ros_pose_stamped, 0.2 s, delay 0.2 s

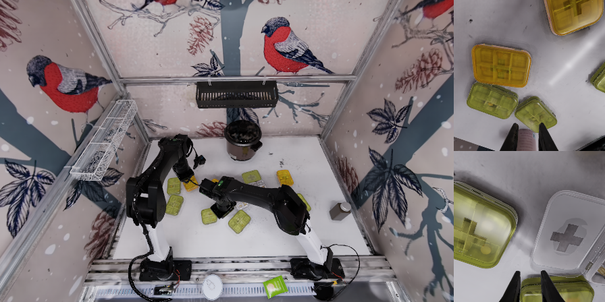R 219 70 39, 0 1 -100, 65 -76 0, 19. L 354 251 123, -2 0 -100, -81 -59 1, 18. Camera -118 50 887, 65 0 -76, -1 -100 -1
right_pose: {position: {x: 0.2190, y: 0.0702, z: 0.0387}, orientation: {x: -0.939, y: -0.345, z: -0.002, w: 0.002}}
right_gripper: {position: 0.0190}
left_pose: {position: {x: 0.3537, y: 0.2510, z: 0.1229}, orientation: {x: 0.891, y: -0.455, z: -0.008, w: 0.002}}
left_gripper: {position: 0.0185}

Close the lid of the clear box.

right_pose: {position: {x: 0.2214, y: 0.0701, z: 0.0436}, orientation: {x: -0.941, y: -0.337, z: -0.011, w: 0.012}}
right_gripper: {position: 0.0196}
left_pose: {position: {x: 0.3537, y: 0.2510, z: 0.1229}, orientation: {x: 0.891, y: -0.455, z: -0.007, w: 0.002}}
